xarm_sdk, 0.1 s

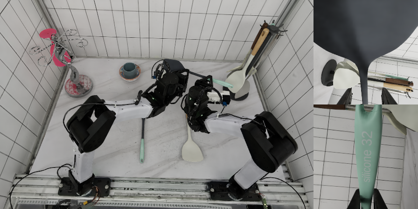R 408 -197 227, 87 -50 -1, -6 -9 -99, 13. L 428 -98 227, 83 -54 -17, 19 -1 98, 35. Camera -126 30 850, 54 -1 -84, 2 -100 2
right.set_servo_cartesian([407.9, -196.8, 227.2, -90.6, -6.1, -119.7])
right.set_gripper_position(121)
left.set_servo_cartesian([428.0, -98.2, 227.0, 99.6, 5.1, 57.7])
left.set_gripper_position(325)

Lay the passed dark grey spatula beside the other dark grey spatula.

right.set_gripper_position(0)
left.set_servo_cartesian([432.1, -103.7, 219.5, 92.1, 5.0, 59.9])
